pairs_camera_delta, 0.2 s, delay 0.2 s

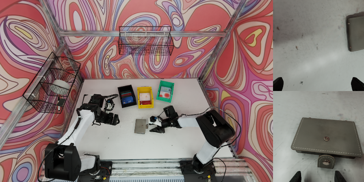R 101 257 894, -81 37 44, 0 -76 65, 46. L -159 193 821, 36 43 83, 91 2 -40, 91. Camera 878, 0 -64 -77

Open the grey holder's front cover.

R: position x=-3 y=+0 z=+4 rotation rx=-0.2 ry=-0.3 rz=+0.6 grip=+1 | L: position x=+0 y=+0 z=+0 rotation rx=+0.0 ry=-0.1 rz=+0.0
